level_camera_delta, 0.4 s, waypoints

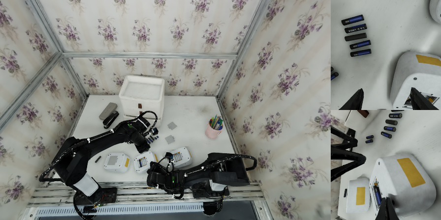R -47 818 283, -47 53 71, 67 74 -11, 0. L -96 795 383, 25 96 15, 51 0 -86, 60. Camera 882, 3 77 64, 100 -3 0

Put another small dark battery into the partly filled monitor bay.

R501502500500500498500 L516528572499477503501
